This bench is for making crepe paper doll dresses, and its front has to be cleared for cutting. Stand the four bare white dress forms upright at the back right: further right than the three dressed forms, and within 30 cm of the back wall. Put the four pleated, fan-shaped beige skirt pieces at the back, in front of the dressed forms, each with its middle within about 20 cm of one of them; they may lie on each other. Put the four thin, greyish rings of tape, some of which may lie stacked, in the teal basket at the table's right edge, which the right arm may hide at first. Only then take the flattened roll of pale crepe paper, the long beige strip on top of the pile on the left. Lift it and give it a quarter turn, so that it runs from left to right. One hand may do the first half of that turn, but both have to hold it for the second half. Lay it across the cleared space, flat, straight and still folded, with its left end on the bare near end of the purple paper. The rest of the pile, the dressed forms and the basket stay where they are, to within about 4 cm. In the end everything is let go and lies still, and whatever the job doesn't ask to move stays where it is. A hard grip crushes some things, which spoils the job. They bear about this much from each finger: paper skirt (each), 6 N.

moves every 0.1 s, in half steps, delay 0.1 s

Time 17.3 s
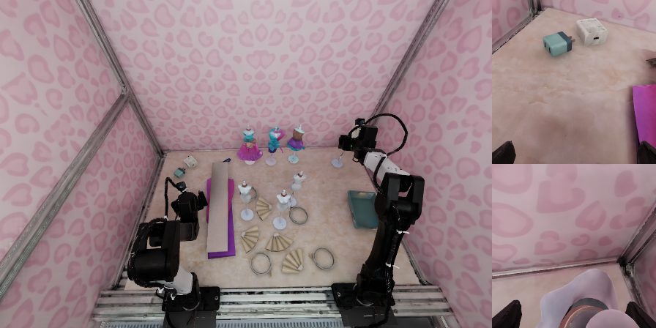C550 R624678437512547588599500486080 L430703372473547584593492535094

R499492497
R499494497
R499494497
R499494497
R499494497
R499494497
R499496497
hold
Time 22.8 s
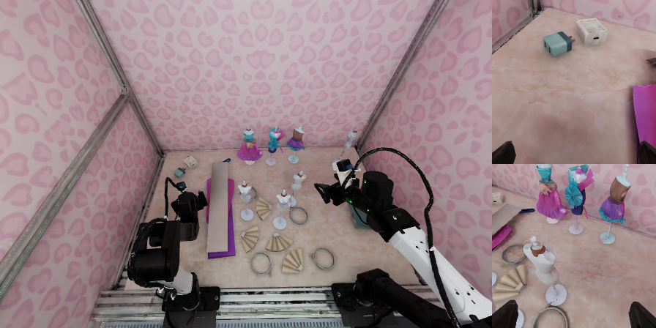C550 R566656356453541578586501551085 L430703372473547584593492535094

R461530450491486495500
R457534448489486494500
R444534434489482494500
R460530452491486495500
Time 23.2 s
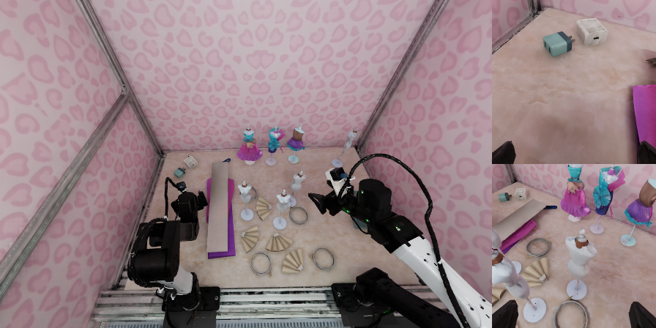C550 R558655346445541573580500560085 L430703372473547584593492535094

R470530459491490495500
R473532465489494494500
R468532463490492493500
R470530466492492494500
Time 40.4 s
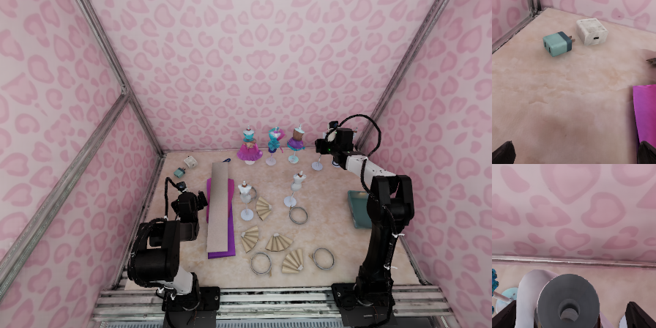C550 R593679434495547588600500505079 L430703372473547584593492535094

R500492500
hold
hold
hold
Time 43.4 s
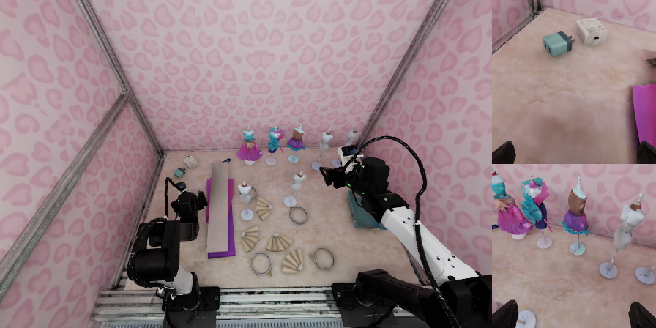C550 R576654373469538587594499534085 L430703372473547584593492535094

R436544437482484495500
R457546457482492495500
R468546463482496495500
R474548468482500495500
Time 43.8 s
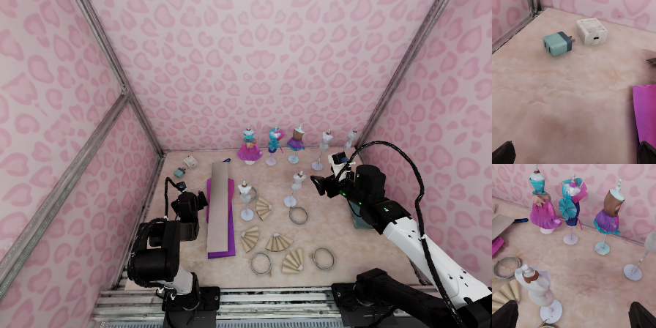C550 R566653365460539583590499543085 L430703372473547584593492535094

R470546466484498496500
R476544469484498496500
R484544475484500496500
R488544480484502496500
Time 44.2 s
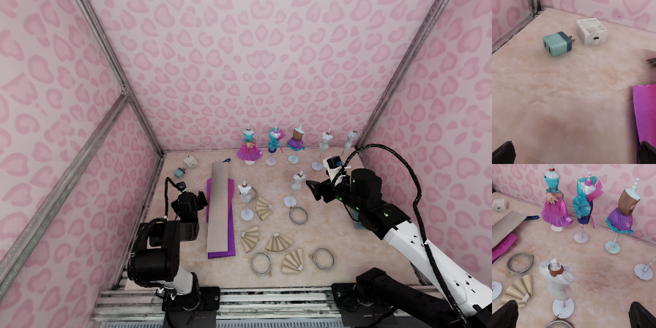C550 R561653360457539581588499547085 L430703372473547584593492535094

R493546487485502494500
R494544490487502495500
R494542490487502495500
R491540486487502495500
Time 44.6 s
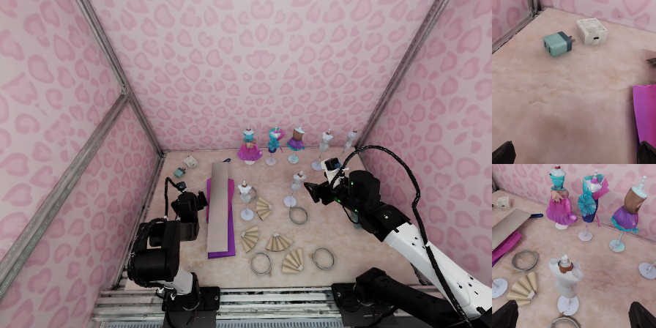C550 R559653358456540580588499548085 L430703372473547584593492535094

R490540485487502495500
R491540486487502495500
R498540492488502496500
R502540496488504496500
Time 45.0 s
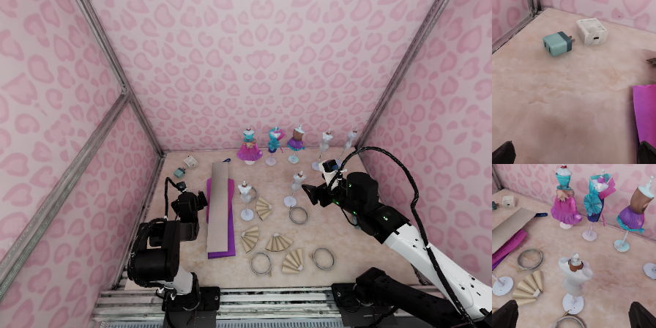C550 R557653356455540580587500550085 L430703372473547584593492535094

R504540497488504496500
R503542499487504495500
R503542499488504493500
R501538498489504494500
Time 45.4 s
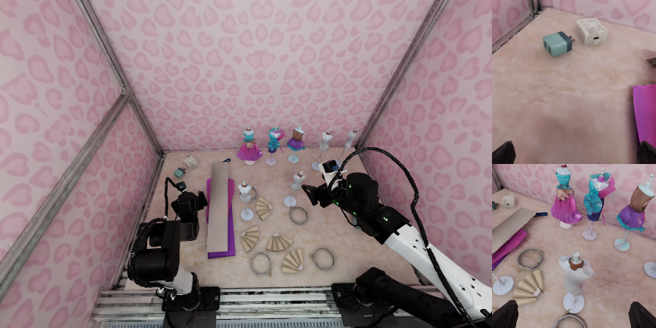C550 R557654356456541579587500549085 L430703372473547584593492535094

R500530500491502495500
R499520502495500497500
R501508503
hold
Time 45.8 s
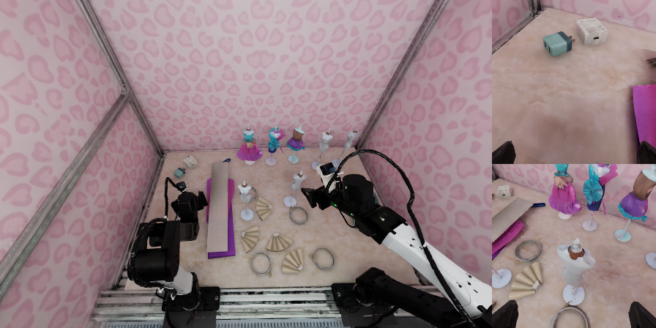C550 R557658356457545578588500548085 L430703372473547584593492535094

hold
hold
R494508508
R489518517
R479538534
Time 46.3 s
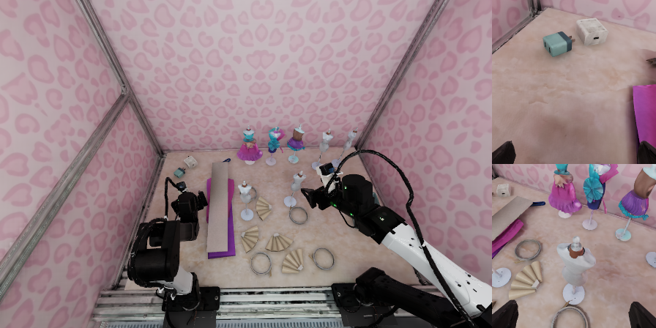C550 R557660356457547577588500548085 L430703372473547584593492535094

R474546549
R471540555505500503500
R469524558509500505500
R469506558512500507500
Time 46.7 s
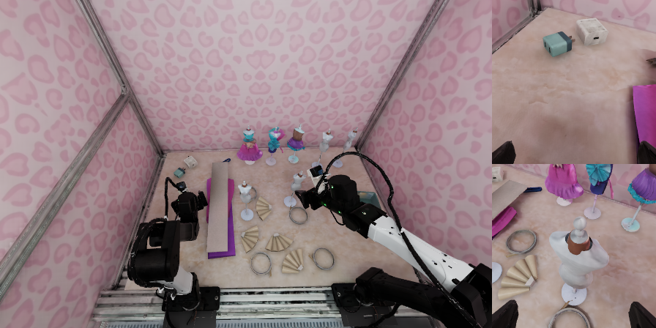C550 R553673364458551575587500548085 L430703372473547584593492535094

R471498555514500508500
R475494548514500508500
R478488541514500508500
R483480532512500507500
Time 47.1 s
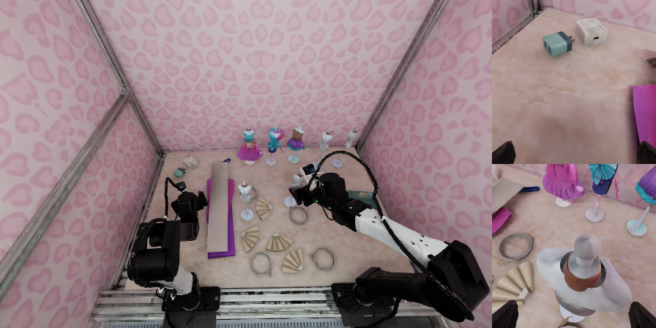C550 R550677369458550576587500549085 L430703372473547584593492535094

R485480528511500506500
R488478527509500505500
R487478529508500506500
R485476528510500507500
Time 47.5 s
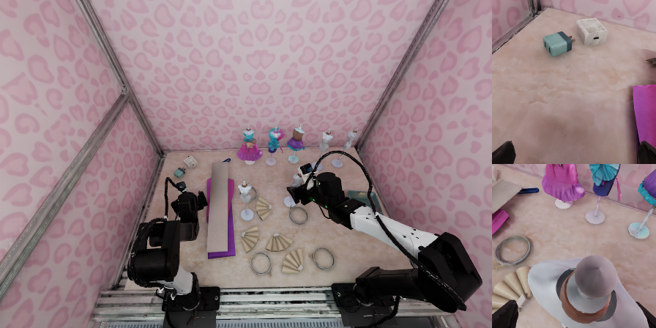C550 R548679371458550576587500549085 L430703372473547584593492535094

R486474531511500506500
R486474531511500506500
R489470526511500506500
R491468520511500506500
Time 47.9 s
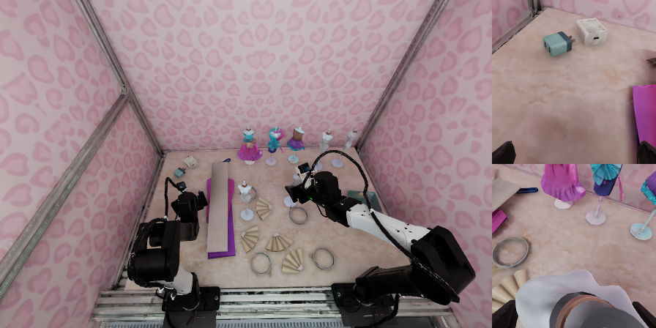C550 R547680373458550576587500549085 L430703372473547584593492535094

R493468517509500505500
R494470515509500505500
R494470515509500505500
R495474513507500504500
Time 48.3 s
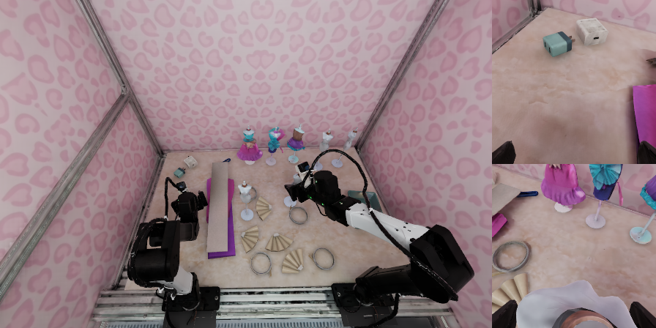C550 R547678374457547577587500549085 L430703372473547584593492535094

R498484508
R500494504
hold
hold
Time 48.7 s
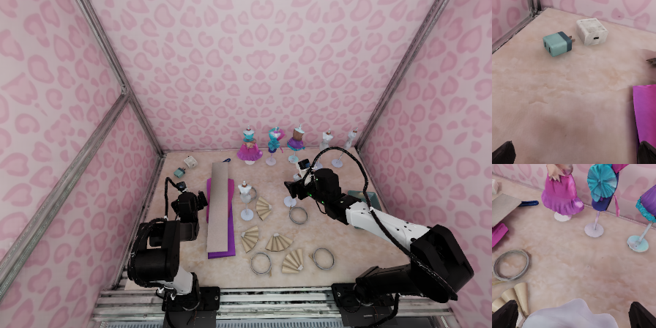C550 R546676376457545578588500548085 L430703372473547584593492535094

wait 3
R500502500500500500495
R500502500500500500495
R500502500500500500491
R500502500500500500491
R500502500500500500491
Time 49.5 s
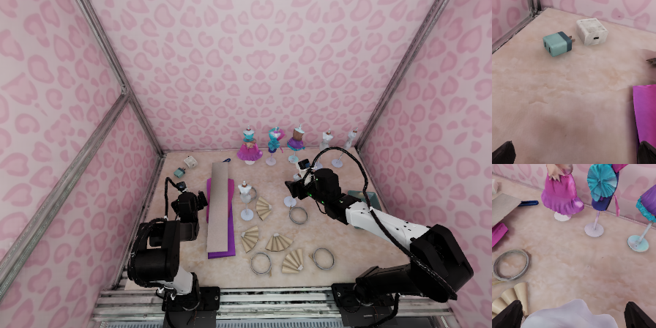C550 R546676376457545578588500548073 L430703372473547584593492535094

R501502498500500500491
R501502498500500500491
R501502498500500500491
R501502498498500499491
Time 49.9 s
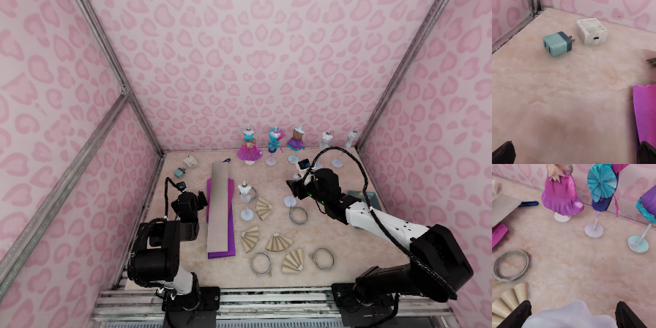C550 R546676376457545578588500548061 L430703372473547584593492535094

R501502498498500499491
R501502498498500499491
R501502498498500499491
R501502498498500499491
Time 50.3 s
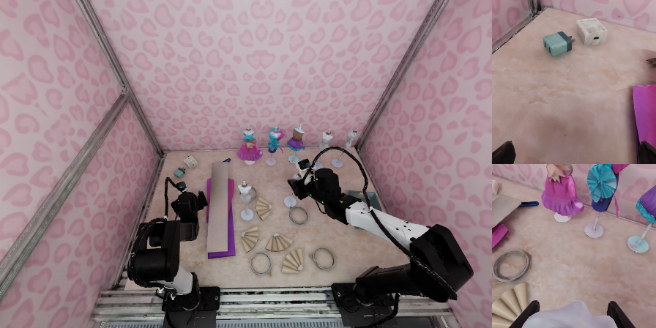C550 R546676376457545578588500548047 L430703372473547584593492535094

R501502498498500499491
R499502497498500499491
R501502498498500499491
R501502498498500499495
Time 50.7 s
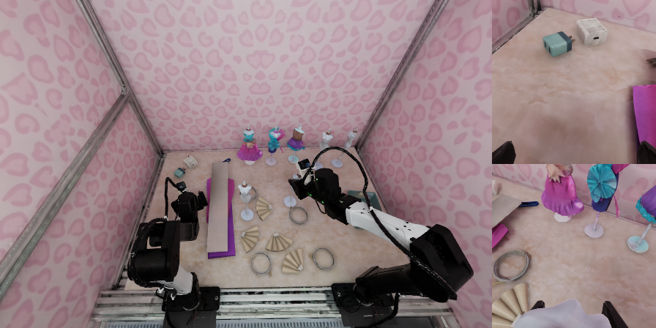C550 R546676376457545578588500548042 L430703372473547584593492535094

R501502498498500499495
R501502498498500499495
R501502498498500499506
R501486498
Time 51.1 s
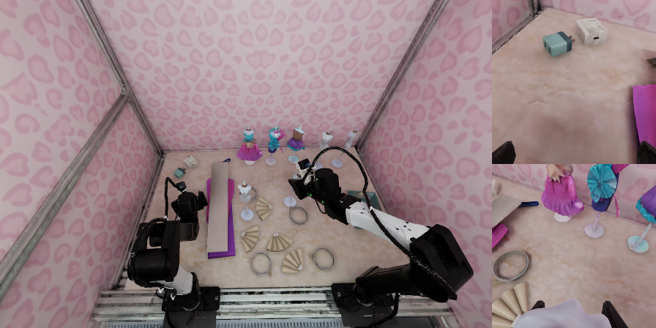C550 R546676376457545578588500548042 L430703372473547584593492535094

R501470498
R503428499
R502386501
R529386513509508505500
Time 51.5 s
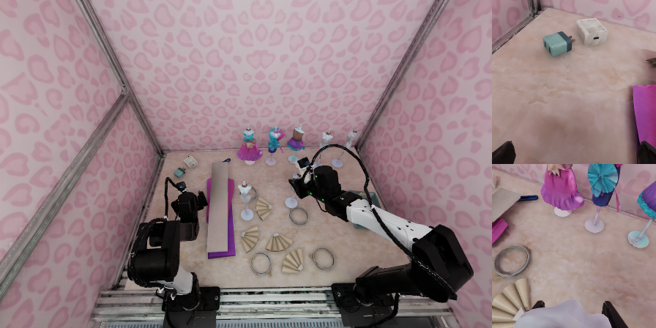C550 R546668376458549576588500548042 L430703372473547584593492535094

R558410522511514506500
R575458522505516503500
R577484525502518501500
R572480527506516501500
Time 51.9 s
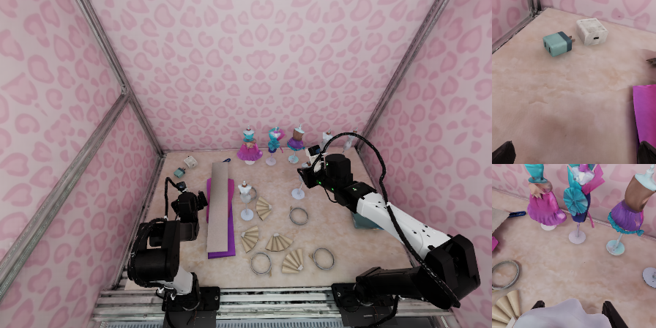C550 R557664380465549580592501540042 L430703372473547584593492535094

R573472532510516503500
R552468525512512504500
R551468527512512502500
R557468530512512502500
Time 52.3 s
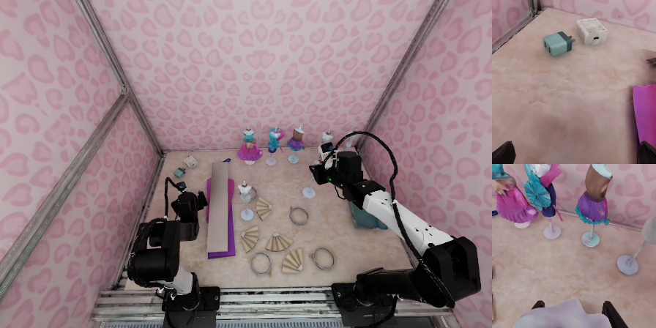C550 R569664383474550582595501530042 L430703372473547584593492535094

R571468538512516502500
R557468533512512502500
R552472534511512501500
R555476538511512501500
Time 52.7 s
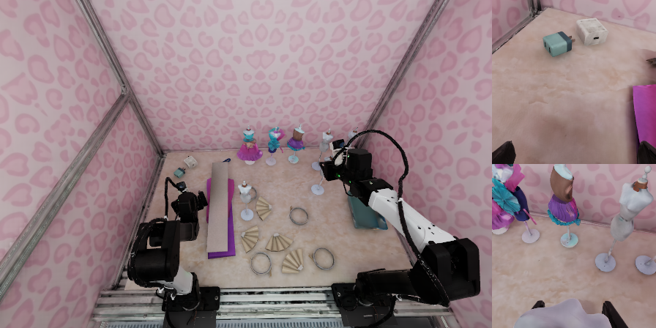C550 R581663387481550585598501521042 L430703372473547584593492535094

R568474543511516501500
R555476536512512499500
R555472536513512500500
R558472540513512500500
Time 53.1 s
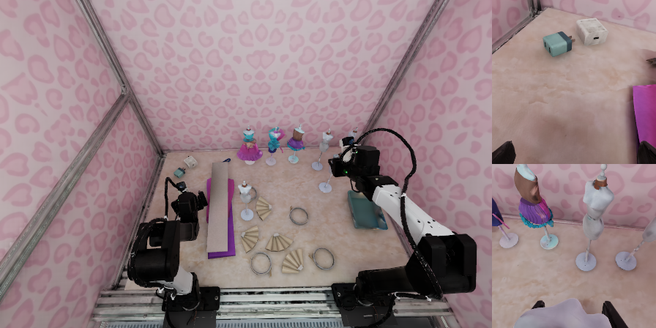C550 R591664390489551585599501512042 L430703372473547584593492535094

R572470547513516500500
R558468540514514499500
R556466539514512499500
R562466542515514497500
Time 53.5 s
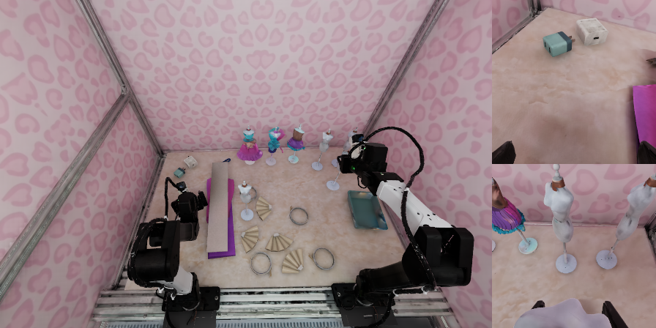C550 R602665394496552586600502504042 L430703372473547584593492535094

R576466549515518497500
R563470540515514497500
R563470540515514497500
R568468543515516497500
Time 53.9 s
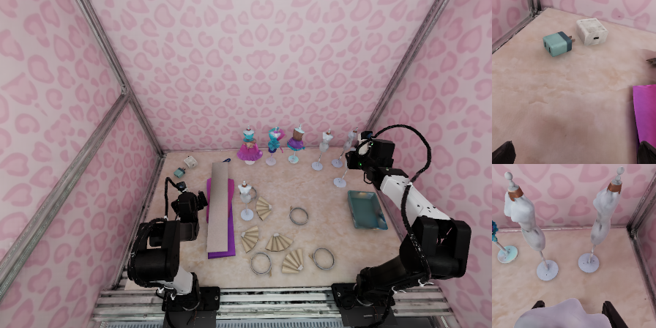C550 R613665399504552585600502495042 L430703372473547584593492535094

R582464550516520495500
R566468542515516497500
R565470539515516497500
R569470541514518496500
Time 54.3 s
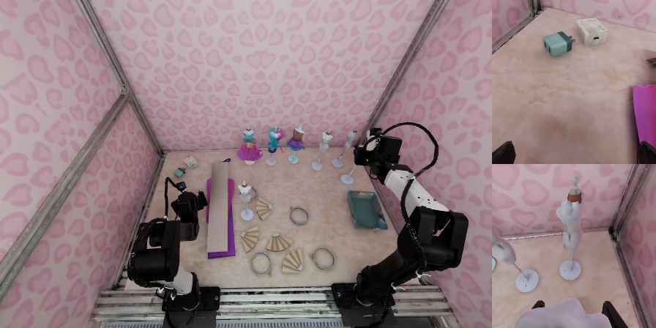C550 R622665403510552585599501488042 L430703372473547584593492535094

R586468548514522494500
R571470538514520496500
R563488543514518496500
R555498550513514498500
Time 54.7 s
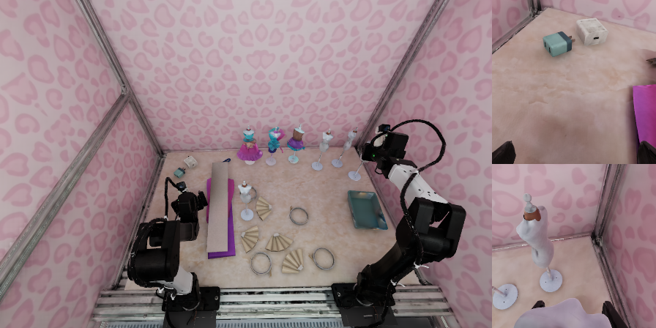C550 R633665407518551584598500479042 L430703372473547584593492535094

R556504557513514498500
R545494544514512496500
R530494529514508496500
R516492522516506495500
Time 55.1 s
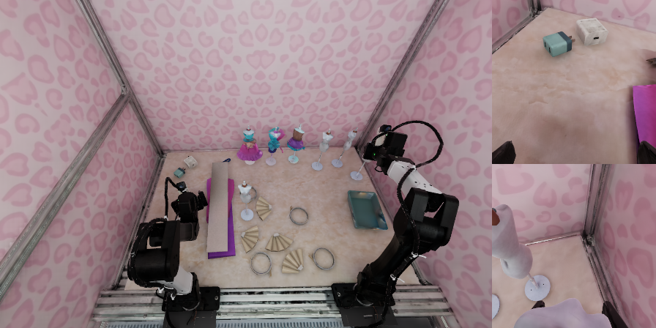C550 R639671412521553582597500475042 L430703372473547584593492535094

R513496523518504496500
R512508520515504497500
R511516517511504497500
R510516515510504498500
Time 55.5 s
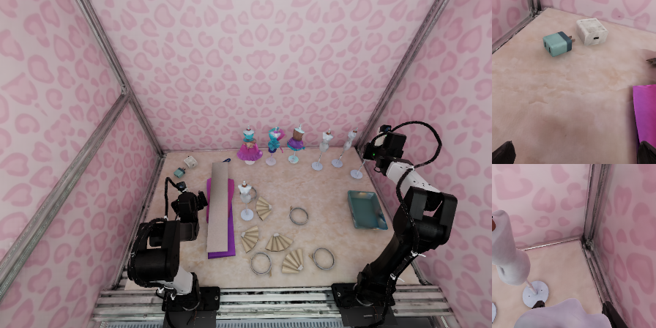C550 R639672413521550584597500475042 L430703372473547584593492535094

R510510512511504497500
R510508510511504497500
R510510510511504497500
R510510512511504497500
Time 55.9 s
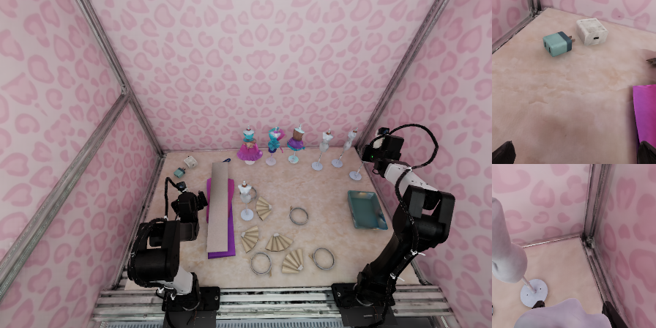C550 R639675414521550584597500475042 L430703372473547584593492535094

R510506510510504498500
R510500510510504498500
R509500509508504498500
R509500509508504498500
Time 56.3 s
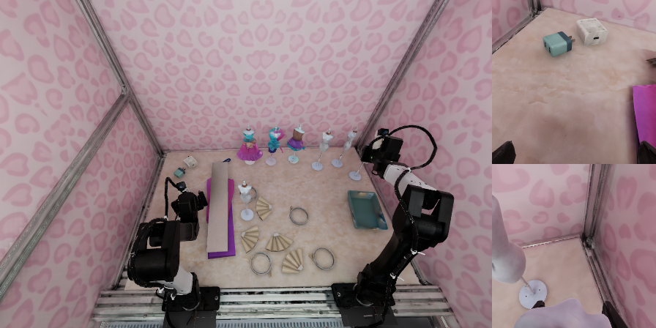C550 R639676414521549585597500475042 L430703372473547584593492535094

R507500508508504498500
R507500508508504498500
R508500506507504499500
R506500506
R504500502
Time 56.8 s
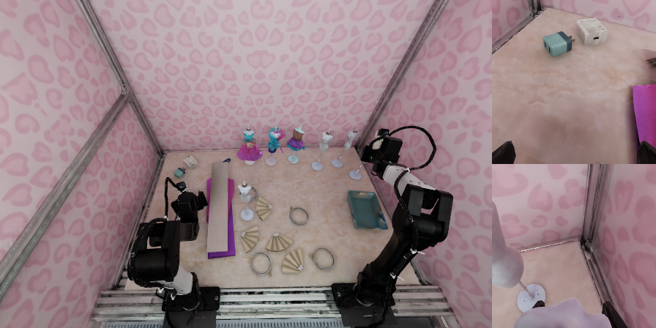C550 R640676415523546586597501474042 L430703372473547584593492535094

hold
hold
hold
hold
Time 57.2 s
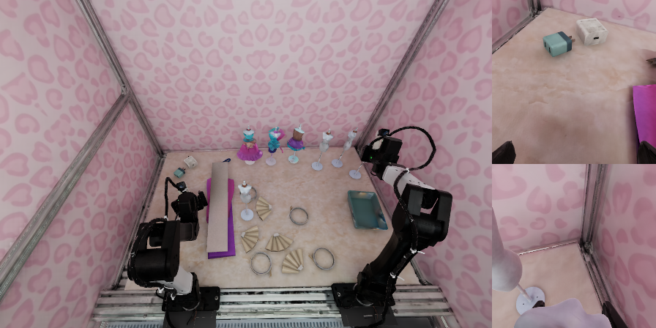C550 R640676415523545586596501474042 L430703372473547584593492535094

R501500498498500499538
R501500498498500499538
R500500500498500499522
hold
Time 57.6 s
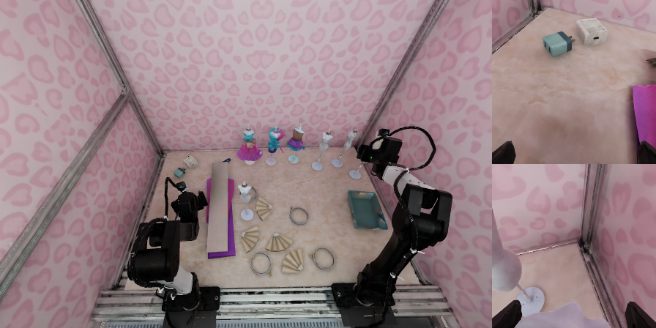C550 R640676415524545586596501473079 L430703372473547584593492535094

hold
hold
hold
hold
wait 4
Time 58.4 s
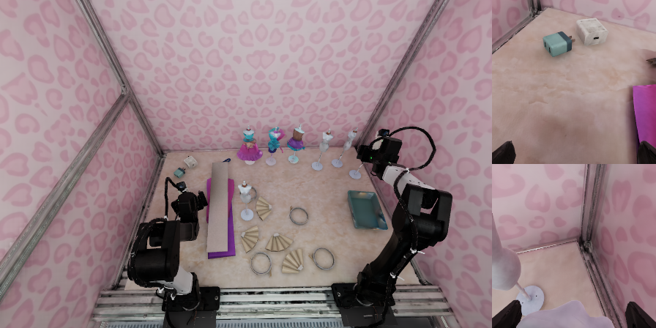C550 R640676415524546585596501473079 L430703372473547584593492535094

R499496502
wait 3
R496492486
R490486472
R483474446
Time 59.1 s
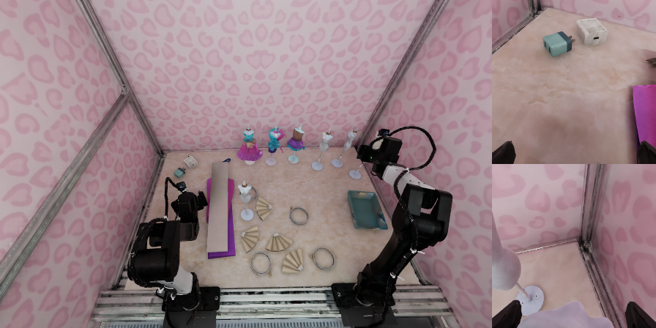C550 R640676415524546585596500473079 L430703372473547584593492535094

R476462422
R474444409
R462442414505496498500
R450456419503492499500
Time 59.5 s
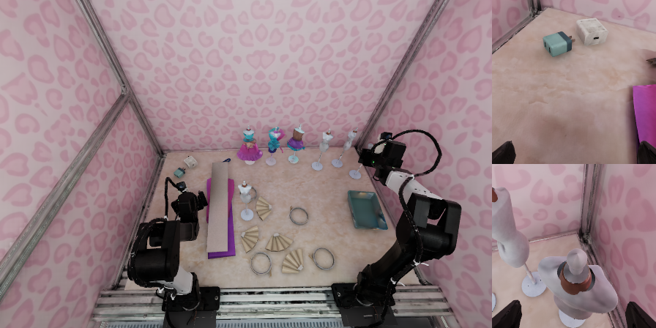C550 R637670403524545586596500473079 L430703372473547584593492535094

R444476423500488500500
R426490436497482501506
R411496446496476503506
R400498454498472504500
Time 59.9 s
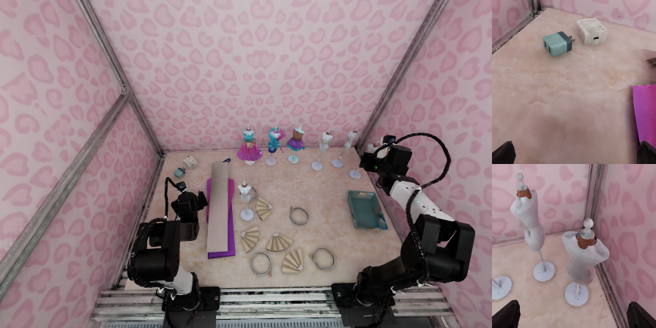C550 R629665394520545587598499478085 L430703372473547584593492535094

R418502463498476504500
R419502461499476502500
R417500460499474502500
R405500454499470502500
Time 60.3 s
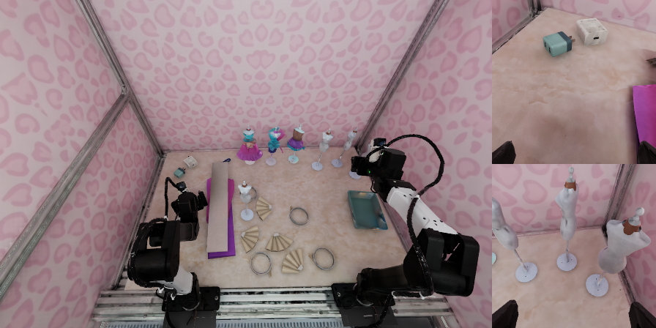C550 R617665389510545589599499489085 L430703372473547584593492535094

R421498460499476502500
R422498459499476502500
R419504457498474504500
R406506450496472503500
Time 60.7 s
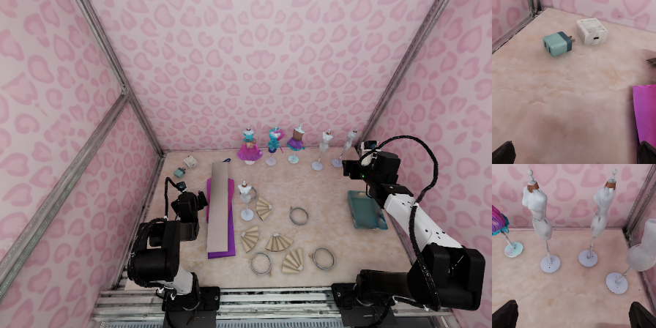C550 R606663385500545590600499500085 L430703372473547584593492535094

R422506459498476504500
R422504459499476502500
R421506456497476501500
R408506451497472501500
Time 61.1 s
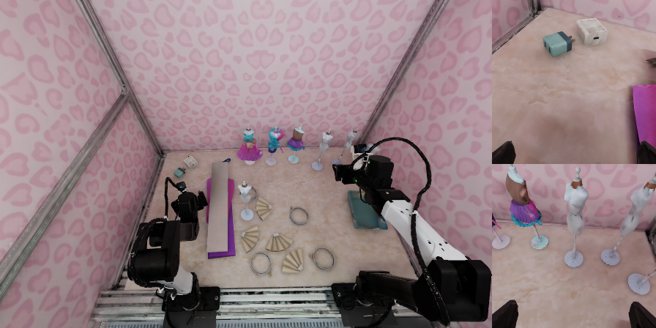C550 R591662380487545589599500514085 L430703372473547584593492535094

R429504458497478501500
R434506458497480501500
R430510456496478503500
R415510450496474503500
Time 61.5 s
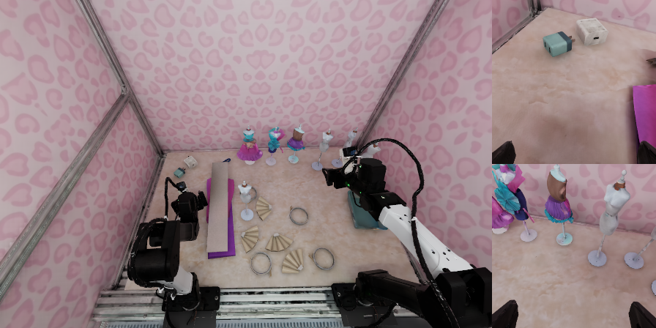C550 R581661376478544587597500525085 L430703372473547584593492535094

R435508456497480501500
R437506457497482501500
R433506455497480501500
R420506451497478501500
